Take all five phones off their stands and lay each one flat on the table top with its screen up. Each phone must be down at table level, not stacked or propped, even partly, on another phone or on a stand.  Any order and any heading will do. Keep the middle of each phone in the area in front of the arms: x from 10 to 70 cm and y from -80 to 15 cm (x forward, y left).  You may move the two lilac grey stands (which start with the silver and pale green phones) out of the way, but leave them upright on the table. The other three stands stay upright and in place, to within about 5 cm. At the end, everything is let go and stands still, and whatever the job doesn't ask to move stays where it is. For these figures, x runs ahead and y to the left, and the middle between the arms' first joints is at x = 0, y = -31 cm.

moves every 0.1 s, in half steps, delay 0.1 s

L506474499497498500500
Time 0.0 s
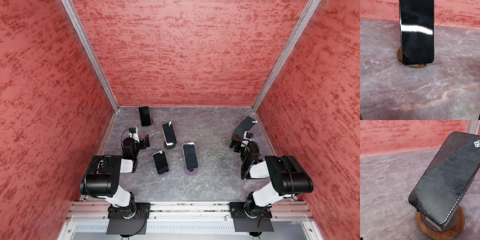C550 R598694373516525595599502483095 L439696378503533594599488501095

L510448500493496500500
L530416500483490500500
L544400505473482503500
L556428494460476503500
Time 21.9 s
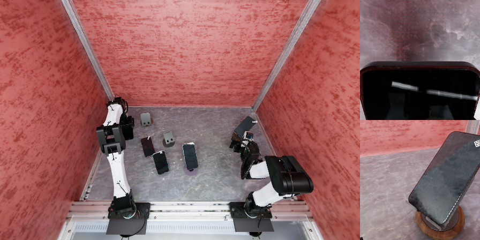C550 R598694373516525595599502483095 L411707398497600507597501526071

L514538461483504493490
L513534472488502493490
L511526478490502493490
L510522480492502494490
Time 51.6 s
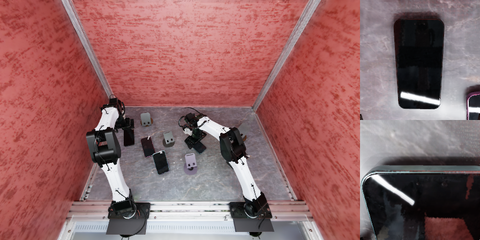C550 R528720377501600498573501569095 L413695388496598518597500524094

R499498504
R499498504
R498498506
R501470506
R499442504
R497398508509504504500
R493366510516504509500
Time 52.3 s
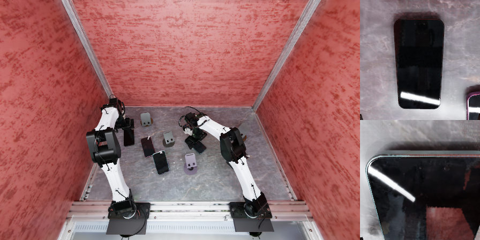C550 R528717376502600496573501569095 L413695388496598518597500524094

R485358494525508516500
R474362478536512522500
R461394462539514524500
R444424459543514526500
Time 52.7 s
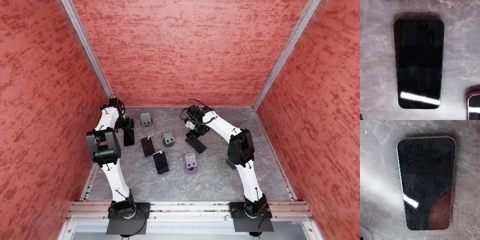C550 R528697373496600506576500565095 L413695388496598518597500524094

R443462486535512520500
R445476497535514520500
R446476500539516521500
R446472483542518524500
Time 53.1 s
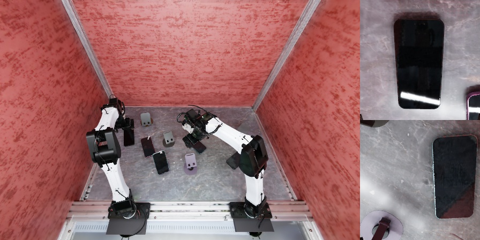C550 R521690363488598516577499563095 L413695388496598518597500524094

R432454477549516528500
R424448482551518532500
R426452486551520532500
R431460486551522532500
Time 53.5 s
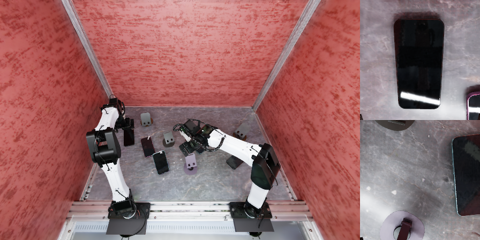C550 R515688352482593531580496559095 L413695388496598518597500524094

R432462485551522532500
R429458485550524534500
R426452486550524537500
R427452484550526539500
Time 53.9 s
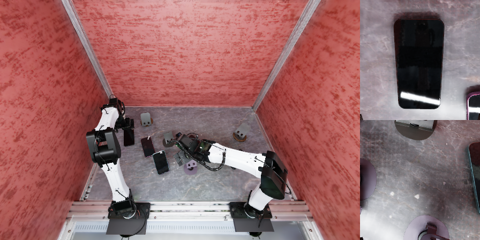C550 R506688343476586546583493555095 L413695388496598518597500524094

R431454482550526539500
R433452480549526541500
R431450479549526541500
R431452479546526542500
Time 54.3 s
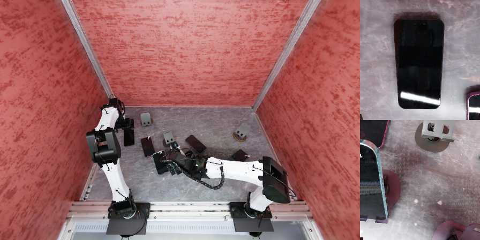C550 R498687333471574561586492551095 L413695388496598518597500524094

R434462479543526539500
R452476494533524529500
R457490498527522525500
R460490500522520521500
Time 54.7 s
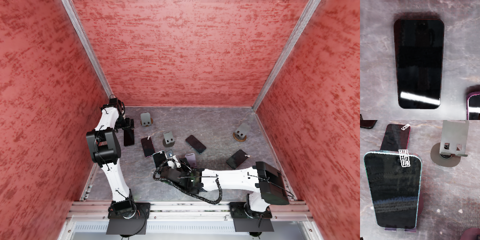C550 R490684327467561572589495546095 L413695388496598518597500524094

R456486495521516523500
R456482492519512521500
R457478501516512522500
R460480508515512521500
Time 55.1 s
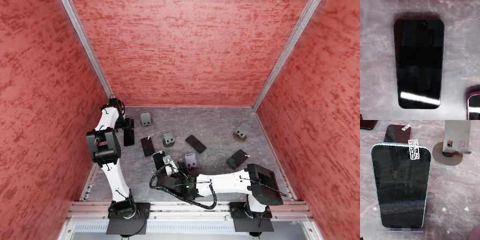C550 R487687324468557575590494543095 L413695388496598518597500524094

R462484512513510519500
R464490508514510518500
R464490508513508517500
R462490507513508517500
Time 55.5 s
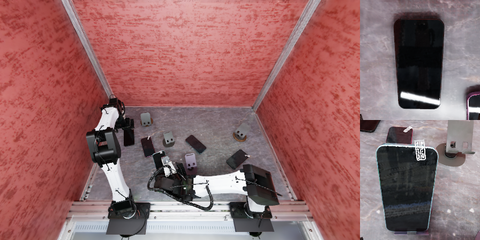C550 R485689324469556577591494541095 L413695388496598518597500524094

R464484508511508518500
R468480509511508518500
R471478509511508518500
R474478508511508518500
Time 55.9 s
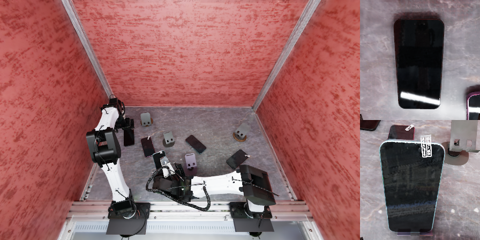C550 R483690324469556577591494541095 L413695388496598518597500524094

R474478508513508517500
R474478508513508517500
R478480509511506515500
R485482507508504513500
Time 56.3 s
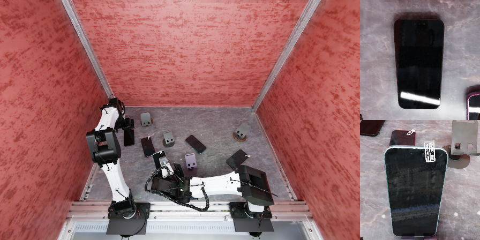C550 R481689324468553579592496540095 L413695388496598518597500524094

R491486506506504509500
R496492502
hold
hold
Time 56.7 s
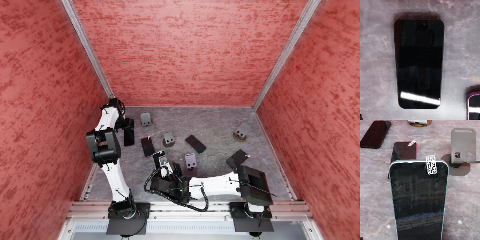C550 R480687325467549581593500538095 L413695388496598518597500524094

hold
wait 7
R490520510
R477536521497500498500
R471546536497502498500
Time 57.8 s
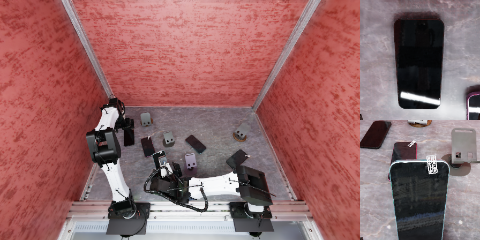C550 R480687325467549581593499538095 L413695388496598518597500524094

R470540540
R478524541
R480512537496500505500
R479508532498498506500
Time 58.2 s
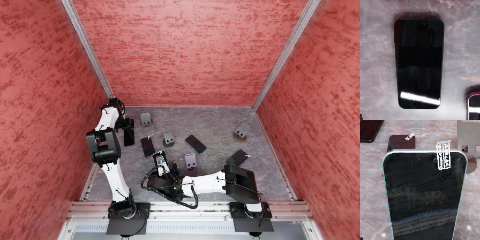C550 R476695330471550582594497535095 L413695388496598518597500524094

R480508530
R485512527
R487508521
R489506519
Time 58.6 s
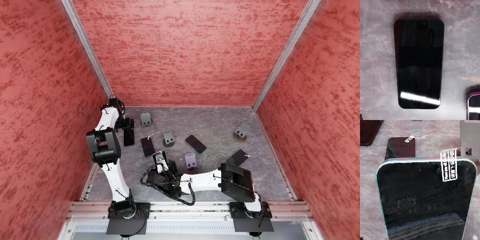C550 R475697333471550582594498535095 L413695388496598518597500524094

R489504519
R491506523
R492506524
R491504518
